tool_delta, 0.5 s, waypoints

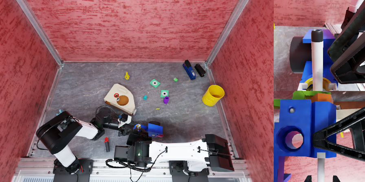R 5 750 236, -1 59 81, -96 -23 16, 20. L -7 800 258, 98 13 -15, -14 -8 -99, 36. Camera 924, -1 85 52, 100 1 0

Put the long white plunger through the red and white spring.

R477497469508513526499 L500500500500500500464
